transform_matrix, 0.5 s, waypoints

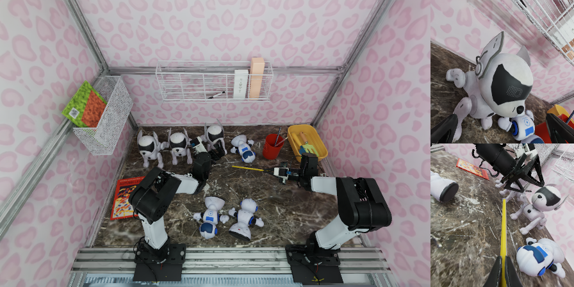R 317 -152 126, 26 95 -19, 86 -14 48, 6. L 441 104 155, 97 -19 -16, -4 -78 63, 97. Camera -116 70 884, 62 2 -79, 1 -100 -1
right matrix: -0.431 0.864 0.261 0.317 0.294 -0.139 0.946 -0.152 0.853 0.485 -0.194 0.126; gripper: 0.006
left matrix: 0.242 -0.043 0.969 0.441 0.602 -0.777 -0.185 0.104 0.761 0.628 -0.162 0.155; gripper: 0.097

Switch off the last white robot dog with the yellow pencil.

right matrix: -0.432 0.863 0.261 0.317 0.294 -0.138 0.946 -0.152 0.852 0.486 -0.194 0.126; gripper: 0.000
left matrix: 0.258 -0.070 0.963 0.476 0.586 -0.782 -0.214 0.090 0.768 0.620 -0.161 0.149
